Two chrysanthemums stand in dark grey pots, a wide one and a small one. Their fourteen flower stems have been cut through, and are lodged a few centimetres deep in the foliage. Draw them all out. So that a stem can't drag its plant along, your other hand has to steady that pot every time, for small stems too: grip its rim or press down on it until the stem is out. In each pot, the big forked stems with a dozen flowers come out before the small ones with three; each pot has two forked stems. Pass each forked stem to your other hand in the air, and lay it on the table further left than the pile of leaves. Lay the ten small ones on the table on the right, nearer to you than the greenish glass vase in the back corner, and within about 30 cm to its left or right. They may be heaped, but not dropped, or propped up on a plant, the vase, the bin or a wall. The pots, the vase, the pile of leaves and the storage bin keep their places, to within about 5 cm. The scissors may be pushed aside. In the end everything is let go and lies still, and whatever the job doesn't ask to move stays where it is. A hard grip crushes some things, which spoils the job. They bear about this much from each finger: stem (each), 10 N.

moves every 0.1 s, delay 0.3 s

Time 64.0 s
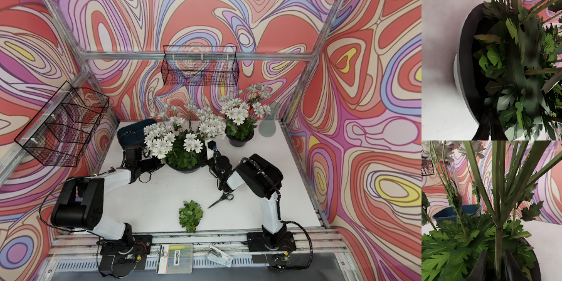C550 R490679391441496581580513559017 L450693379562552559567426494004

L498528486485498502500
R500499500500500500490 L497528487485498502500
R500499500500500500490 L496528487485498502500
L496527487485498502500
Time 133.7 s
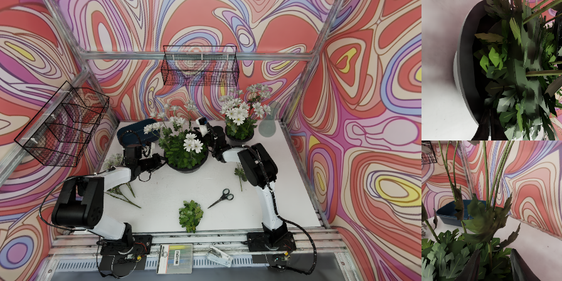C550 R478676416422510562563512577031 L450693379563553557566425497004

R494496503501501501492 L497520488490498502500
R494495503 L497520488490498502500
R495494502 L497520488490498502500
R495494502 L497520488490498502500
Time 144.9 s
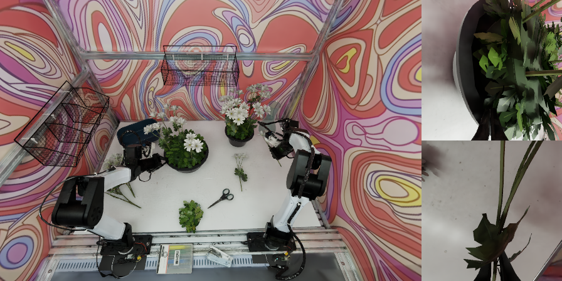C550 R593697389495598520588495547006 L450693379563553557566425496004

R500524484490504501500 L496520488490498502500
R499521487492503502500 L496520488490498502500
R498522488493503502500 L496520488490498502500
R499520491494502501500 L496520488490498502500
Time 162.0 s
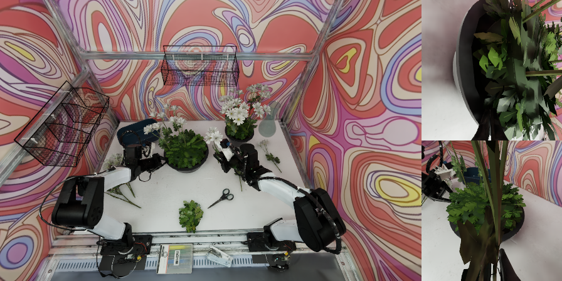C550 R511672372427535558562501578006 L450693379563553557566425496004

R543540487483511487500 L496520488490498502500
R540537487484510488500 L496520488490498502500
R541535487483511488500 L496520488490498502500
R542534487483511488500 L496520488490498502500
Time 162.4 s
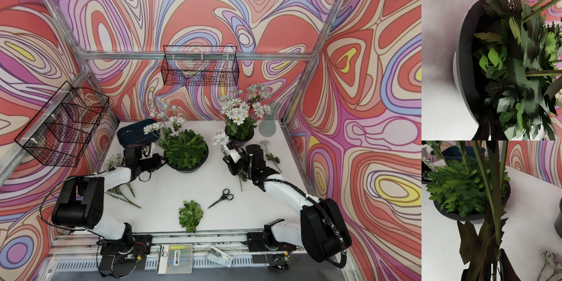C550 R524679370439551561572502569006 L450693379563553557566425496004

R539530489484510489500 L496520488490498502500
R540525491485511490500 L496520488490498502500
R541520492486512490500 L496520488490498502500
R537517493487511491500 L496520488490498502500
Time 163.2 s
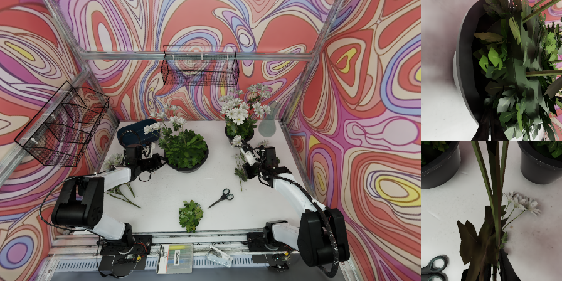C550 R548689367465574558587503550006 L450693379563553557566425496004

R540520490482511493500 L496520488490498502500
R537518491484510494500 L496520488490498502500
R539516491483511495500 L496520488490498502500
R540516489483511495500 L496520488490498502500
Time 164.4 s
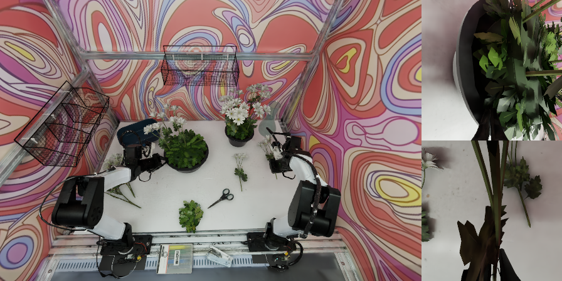C550 R588694367497594535600499510006 L450693379563553557566425496004

R507530487489503501500 L496520488490498502500
R501532488492501502500 L496520488490498502500
R500531489493501502500 L496520488490498502500
R499529490494500502500 L496520488490498502500
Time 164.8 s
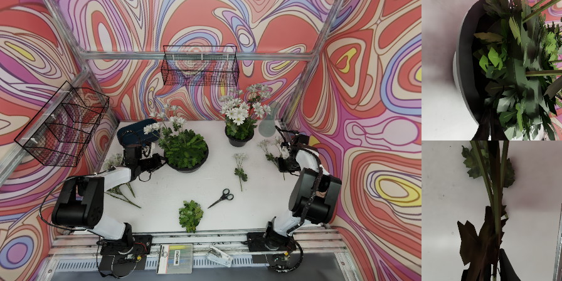C550 R597697367501597526600499500006 L450693379563553557566425496004

R499526493495500501500 L496520488490498502500
R499525493495500501500 L496520488490498502500
R498526492495500501500 L496520488490498502500
R498525491494500501500 L496520488490498502500
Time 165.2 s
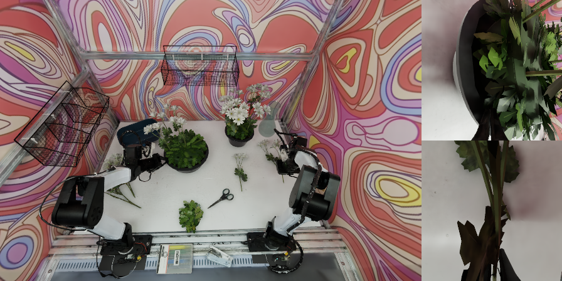C550 R597702366501597524600499500006 L450693379563553557566425496004

R498523491494500501500 L496520488490498502500
R498522491494500502500 L496520488490498502500
R498521490495500502500 L496520488490498502500
R497520489494500502500 L496520488490498502500
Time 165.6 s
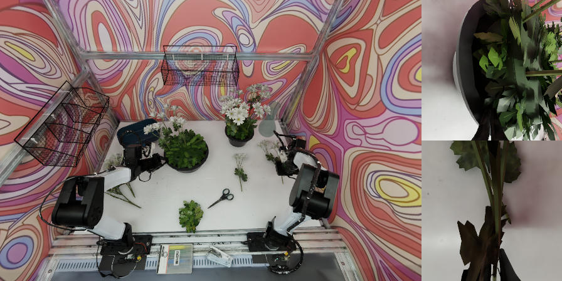C550 R598705367501597524600499500006 L450693379563553557566425496004

R496519489494500502500 L496520488490498502500
R496517490494500502500 L496520488490498502500
R496516490494500502500 L496520488490498502500
R496516489494500502500 L496520488490498502500
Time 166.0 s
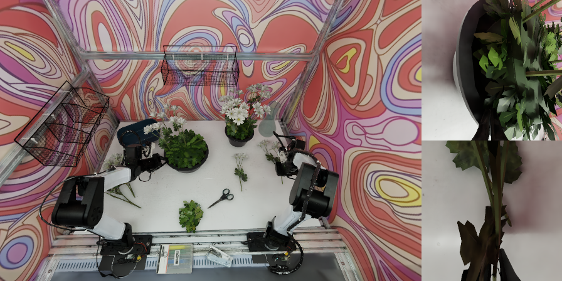C550 R598707367502597524600498500006 L450693379563553557566425496004

R497517488494500502500 L496520488490498502500
R497514489495500502500 L496520488490498502500
R498508494497500501500 L496520488490498502500
R500502498 L496520488490498502500
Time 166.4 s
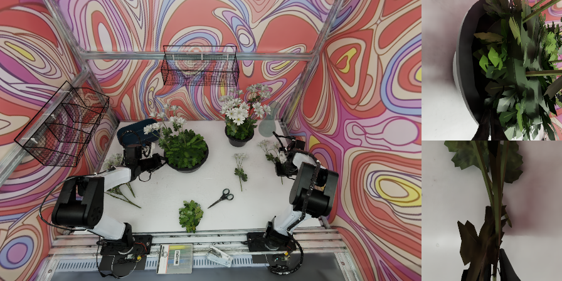C550 R598708366501597523600499500006 L450693379563553557566425496004

L496520488490498502500
L496520488490498502500
R500500500500500500518 L496520488490498502500
R500500500500500500518 L496520488490498502500
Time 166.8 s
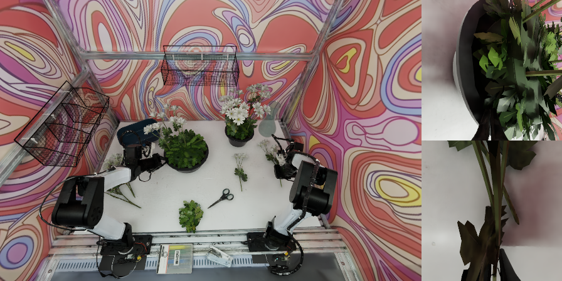C550 R597711364500598519600500500006 L450693379563553557566425496004

R500500500500500500510 L496520488490498502500
L496520488490498502500
L496520488490498502500
L496520488490498502500
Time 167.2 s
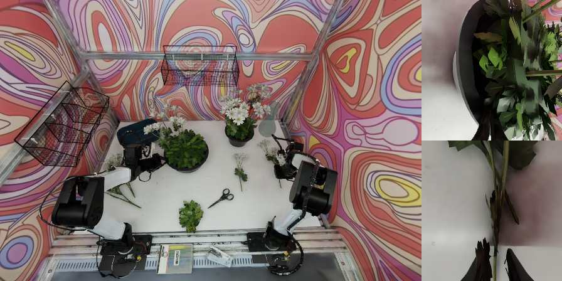C550 R597711364500598519600500500023 L450693379563553557566425496004

R500480495 L496520488490498502500
R500460491 L496520488490498502500
R494453492502499500500 L496520488490498502500
R488451496504498499500 L496520488490498502500
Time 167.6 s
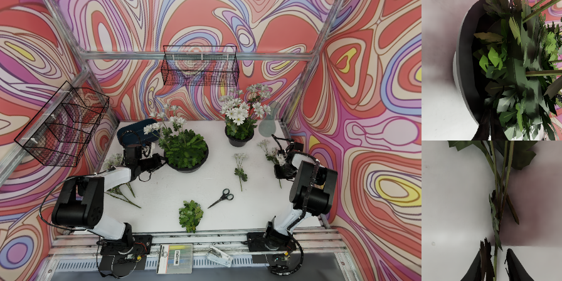C550 R597711364500598519600500500023 L450693379563553557566425496004

R474464499506495500500 L496520488490498502500
R462475500506494501500 L496520488490498502500
R459480502507494501500 L496520488490498502500
R457484503508495502500 L496520488490498502500
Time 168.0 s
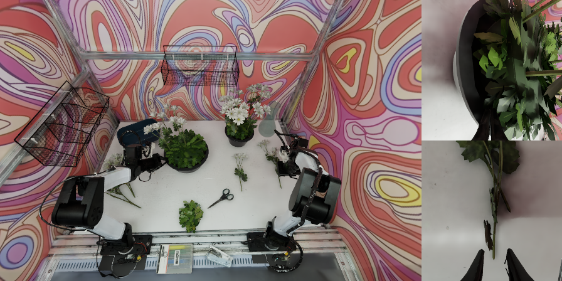C550 R596700363501597522600499501023 L450693379563553557566425496004

R457485505510495502500 L496520488490498502500
R460486508510496502500 L496520488490498502500
R460485510512496502500 L496520488490498502500
R460483512513496502500 L496520488490498502500
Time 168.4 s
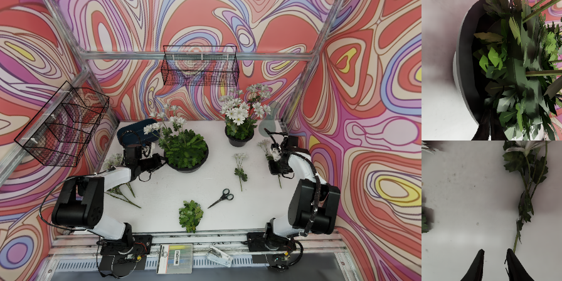C550 R583695363498596528599499511023 L450693379563553557566425496004

R462484512513497502500 L496520488490498502500
R462482513514497502500 L496520488490498502500
R461481513515497503500 L496520488490498502500
R462482512514497503500 L496520488490498502500
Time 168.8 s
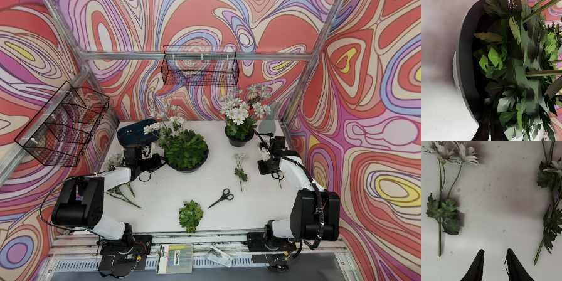C550 R569692365494593535598499520023 L450693379563553557566425496004

R462480513515497503500 L496520488490498502500
R461479514515497503500 L496520488490498502500
R462479513515497504500 L496520488490498502500
R461478513516497505500 L496520488490498502500
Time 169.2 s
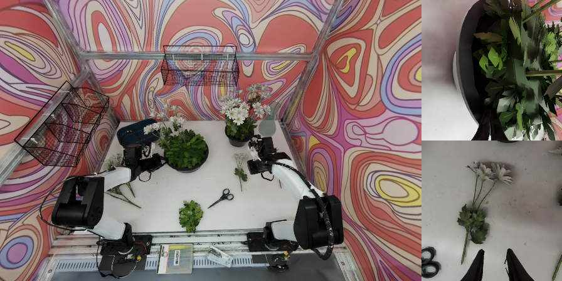C550 R555689367489589545596498528023 L450693379563553557566425496004

R460477513516497505500 L496520488490498502500
R462477512516497505500 L496520488490498502500
R460475513516497506500 L496520488490498502500
R460476514516498506500 L496520488490498502500
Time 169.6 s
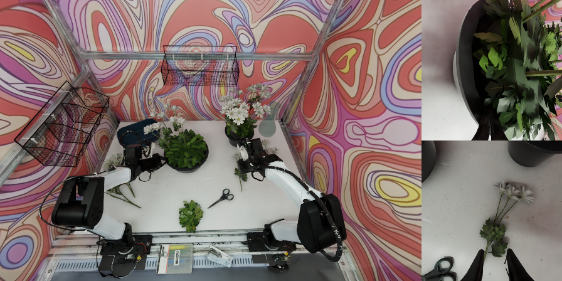C550 R542687368483584552593497536023 L450693379563553557566425496004

R460477513516498506500 L496520488490498502500
R459479514515498507500 L496520488490498502500
R458479514516498508500 L496520488490498502500
R459479514515498508500 L496520488490498502500
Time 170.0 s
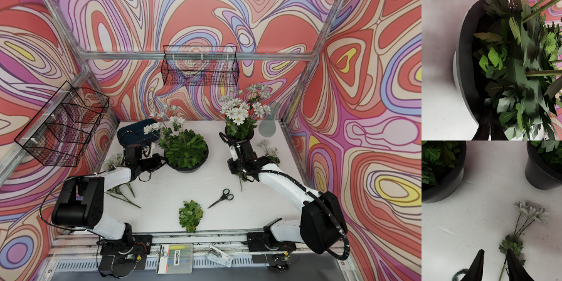C550 R531683370477577559591495542023 L450693379563553557566425496004

R457477513516498508500 L496520488490498502500
R456476513516498509500 L496520488490498502500
R457475513515498509500 L496520488490498502500
R455474515516498510500 L496520488490498502500
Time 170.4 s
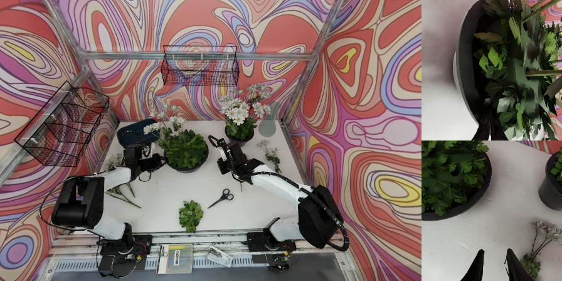C550 R516681371470569566588493547023 L450693379563553557566425496004

R453473516517498511500 L496520488490498502500
R452470517517498512500 L496520488490498502500
R451468517518498513500 L496520488490498502500
R450467518518498513500 L496520488490498502500
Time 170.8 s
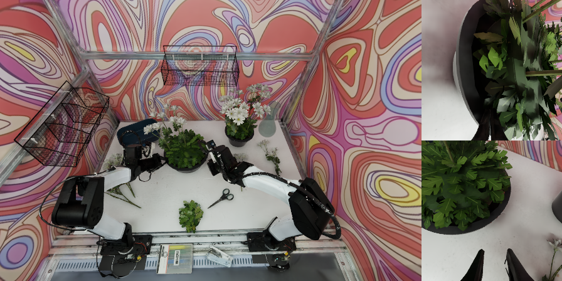C550 R506681372465563569585491551023 L450693379563553557566425496004

R451468517518498513500 L496520488490498502500
R450470516518497513500 L496520488490498502500
R450470516518497513500 L496520488490498502500
R452470515517497513500 L496520488490498502500
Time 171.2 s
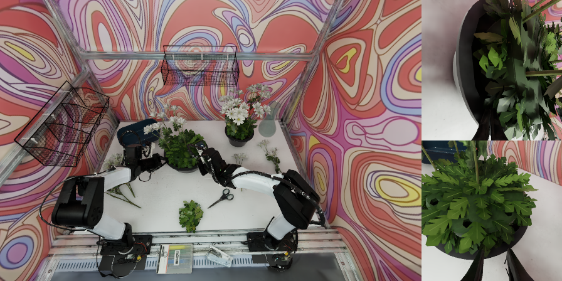C550 R490681375458552574583490555023 L450693379563553557566425496004

R450470515517497513509 L496520488490498502500
R451472513517497513509 L496520488490498502500
R454476512516497512500 L496520488490498502500
R467475509513498510500 L496520488490498502500
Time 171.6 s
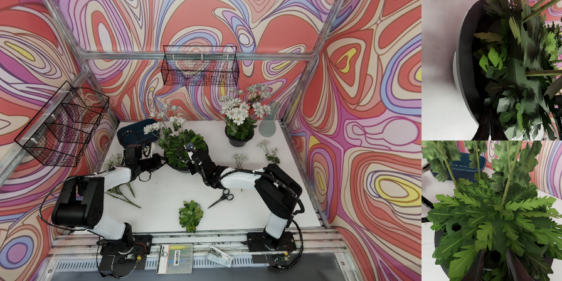C550 R478681377452543577581489557025 L450693379563553557566425496004

R472474508511499510500 L496520488490498502500
R475475507510499509500 L496520488490498502500
R474477506510499509500 L496520488490498502500
R476479504509499509500 L496520488490498502500
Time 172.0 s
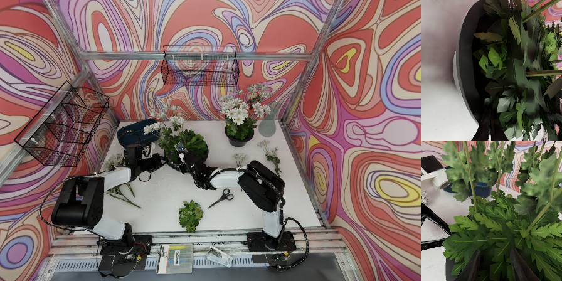C550 R467681380447533578580487559031 L450693379563553557566425496004

R479480504508499508500 L496520488490498502500
R481479504508499508500 L496520488490498502500
R482478504507500508500 L496520488490498502500
R483479503507500508500 L496520488490498502500
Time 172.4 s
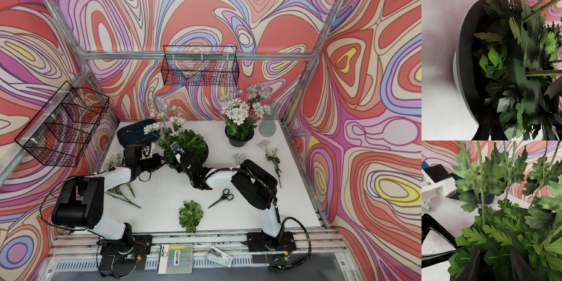C550 R461681381445527579579486560031 L450693379563553557566425496004

R483480502507499508500 L496520488490498502500
R485481501506499507500 L496520488490498502500
R488481501505500507500 L496520488490498502500
R490481501504500506500 L496520488490498502500
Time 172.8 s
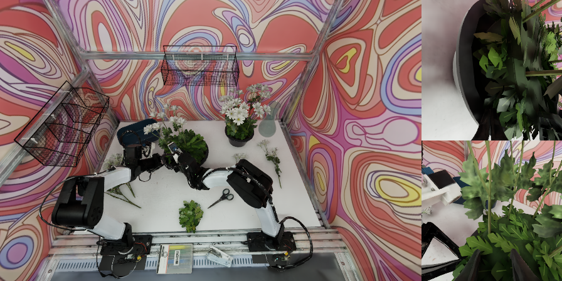C550 R458681382444524579579486560031 L450693379563553557566425496004

R491482500504500506500 L496520488490498502500
R492482500504500506500 L496520488490498502500
R492483500504500506500 L496520488490498502500
R493485500503500505500 L496520488490498502500
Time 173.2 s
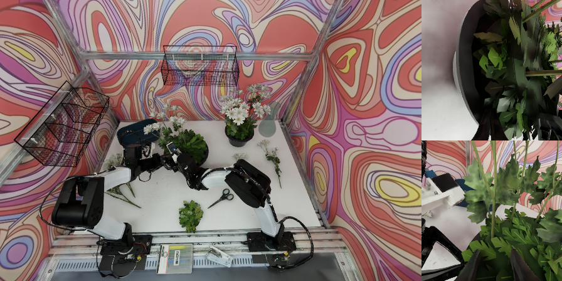C550 R457680383443522579579486560031 L450693379563553557566425496004

R496490501502500504500 L496520488490498502500
R499495501 L496520488490498502500
L496520488490498502500
R500502500 L496520488490498502500
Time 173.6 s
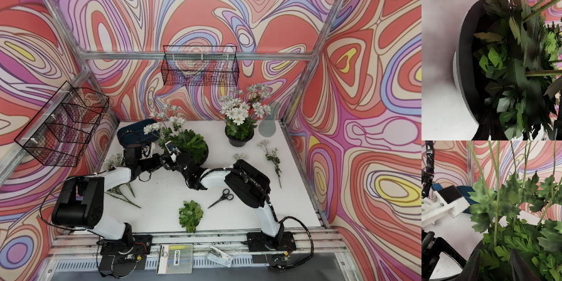C550 R454676383442517580579488560031 L450693379563553557566425496004

R500502500 L496520488490498502500
R500502500 L496520488490498502500
L496520488490498502500
L496520488490498502500
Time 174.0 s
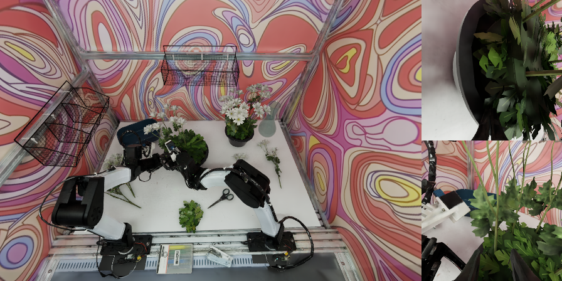C550 R454676383442516580579488560031 L450693379563553557566425496004

L496520488490498502500
R496502507 L496520488490498502500
R493503513 L496520488490498502500
R492504516 L496520488490498502500
R493506514498500500500 L496520488490498502500
R496507511 L496520488490498502500
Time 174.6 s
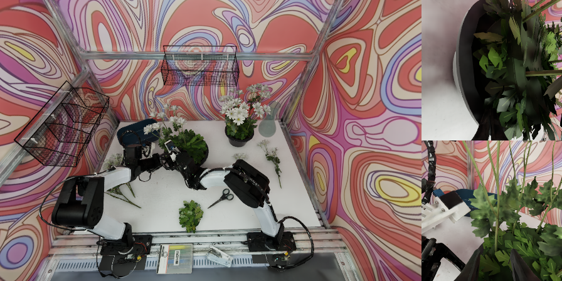C550 R453675383442515580579488560031 L450693379563553557566425496004

R497507510 L496520488490498502500
R497507508 L496520488490498502500
R496507509 L496520488490498502500
R497507508 L496520488490498502500
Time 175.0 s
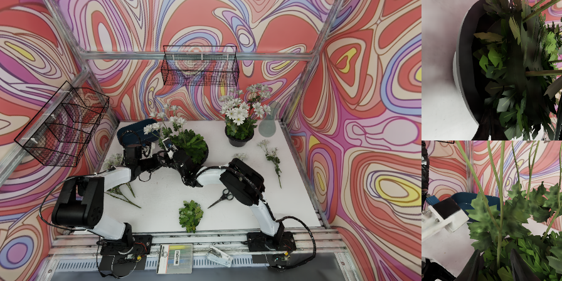C550 R450676387442514580580489559031 L450693379563553557566425496004

R497507507498499498485 L496520488490498502500
R498507506498499498485 L496520488490498502500
R499506504498499498492 L496520488490498502500
R500506503 L496520488490498502500
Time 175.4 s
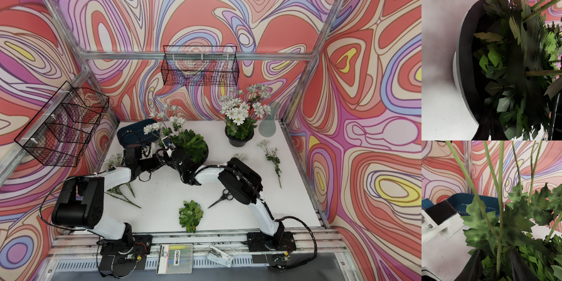C550 R449676389443514581580490559028 L450693379563553557566425496004

R501506502 L496520488490498502500
R501505502 L496520488490498502500
R501505502 L496520488490498502500
R501505502 L496520488490498502500
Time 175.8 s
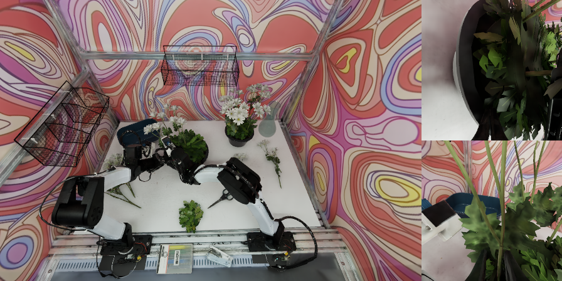C550 R448676390443514581580489559017 L450693379563553557566425496004

R501505502 L496520488490498502500
R501503501 L496520488490498502500
R500502500 L496520488490498502500
L496520488490498502500
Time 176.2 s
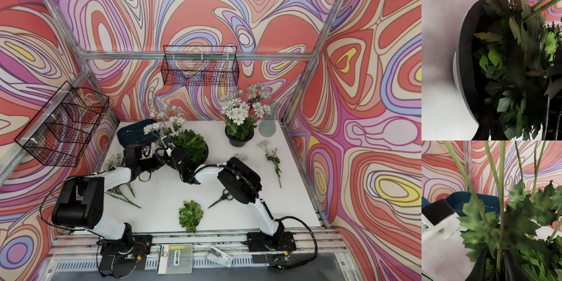C550 R449677390443515580580489559017 L450693379563553557566425496004

L496520488490498502500
L496520488490498502500
L496520488490498502500
R500500500500500501495 L496520488490498502500
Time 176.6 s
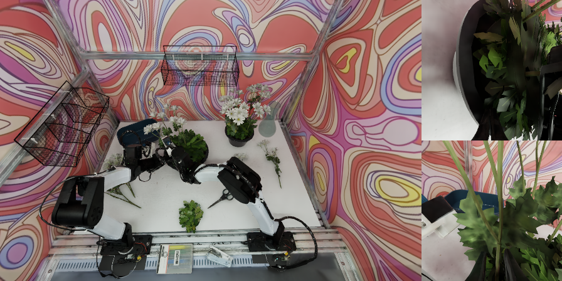C550 R449678391442517580580489560017 L450693379563553557566425496004

R500500500500500500495 L496520488490498502500
L496520488490498502500
L496520488490498502500
L496520488490498502500
L496520488490498502500
R500500500500500500495 L496520488490498502500
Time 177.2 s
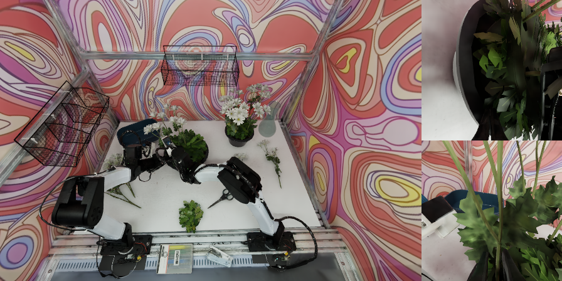C550 R449678391442517580580489560013 L450693379563553557566425496004

R500500500500500500495 L496520488490498502500
L496520488490498502500
L496520488490498502500
L496520488490498502500
L496520488490498502500
L496520488490498502500
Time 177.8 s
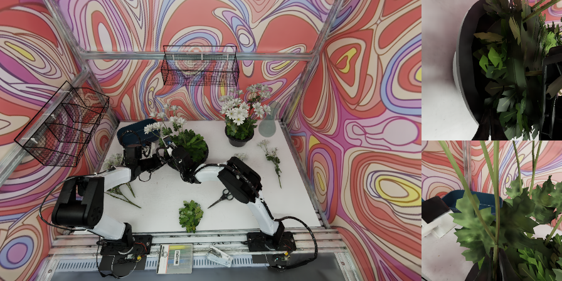C550 R449678391443517580580489559005 L450693379563553557566425496004

L496520488490498502500
L496520488490498502500
L496520488490498502500
L496520488490498502500
L496520488490498502500
L496520488490498502500
L496520488490498502500
R500500499500500500517 L496520488490498502500
R500499499500500500517 L496520488490498502500
L496520488490498502500
R501500500500500500495 L496520488490498502500
R501500500500500500495 L496520488490498502500
R500500500 L496520488490498502500
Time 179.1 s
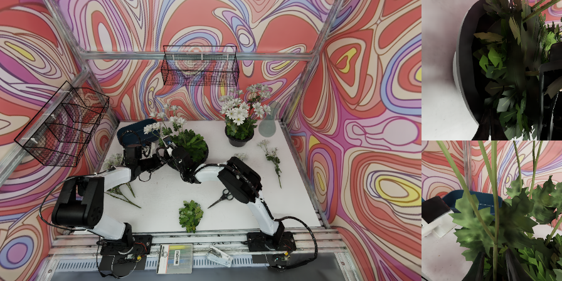C550 R449678391443517580580489559021 L450693379563553557566425496004

L496520488490498502500
L496520488490498502500
L496520488490498502500
L496520488490498502500
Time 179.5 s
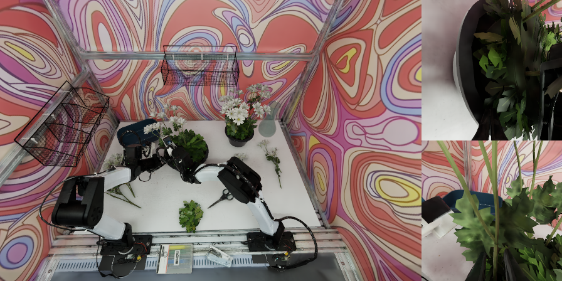C550 R449678391443517580580489559017 L450693379563553557566425496004

L496520488490498502500
L496520488490498502500
R500500500500500500495 L496520488490498502500
R500500500500500500495 L496520488490498502500
L496520488490498502500
L496520488490498502500
L496520488490498502500
L496520488490498502500
R500500500500500500494 L496520488490498502500
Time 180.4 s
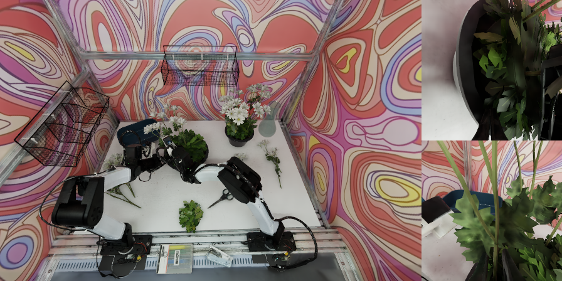C550 R449678391443517580580489559013 L450693379563553557566425496004

R500500500500500500494 L496520488490498502500
L496520488490498502500
L496520488490498502500
L496520488490498502500
L496520488490498502500
L496520488490498502500
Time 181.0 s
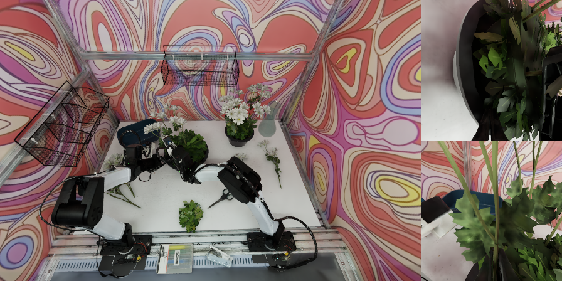C550 R449678391443517580580489559005 L450693379563553557566425496004

L496520488490498502500
L496520488490498502500
L496520488490498502500
L496520488490498502500
L496520488490498502500
L496520488490498502500
L496520488490498502500
R500494500 L496520488490498502500
R500488500 L496520488490498502500
R498471500 L496520488490498502500
R497454500 L496520488490498502500
R497449500 L496520488490498502500
R497444499503500503500 L496520488490498502500
R497444499506499506500 L496520488490498502500
R497444499508499508500 L496520488490498502500
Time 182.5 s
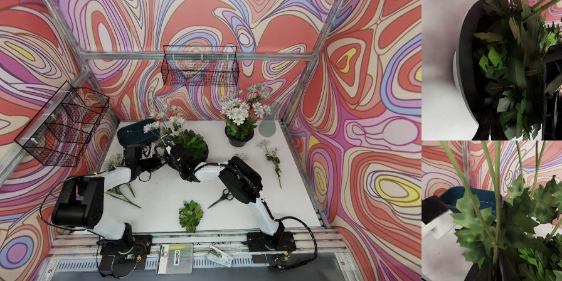C550 R449678391444522580580488559005 L450693379563553557566425496004

R497444499509499509500 L496520488490498502500
R497444499509499510500 L496520488490498502500
R497444499509499510500 L496520488490498502500
R497444499509499510500 L496520488490498502500
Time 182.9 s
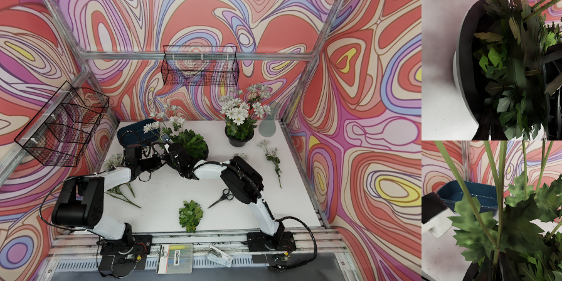C550 R449678391445528579579487559005 L450693379563553557566425496004

R498450499508499509500 L496520488490498502500
R499472498505500505500 L496520488490498502500
R499502498 L496520488490498502500
R499525499496500495500 L496520488490498502500
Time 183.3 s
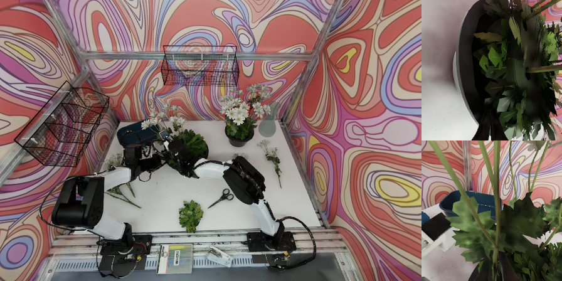C550 R448667392443520580580489560005 L450693379563553557566425496004

R499529500495500494500 L496520488490498502500
R500529501495501494500 L496520488490498502500
R500528501496501495500 L496520488490498502500
R501525501496501495500 L496520488490498502500
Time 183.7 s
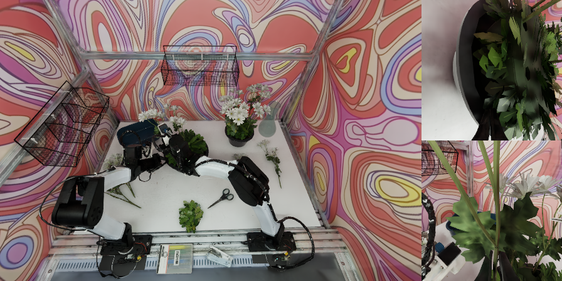C550 R448656391441511580580491560005 L450693379563553557566425496004

R501518501497501496500 L496520488490498502500
R501508501 L496520488490498502500
L496520488490498502500
R501497500 L496520488490498502500
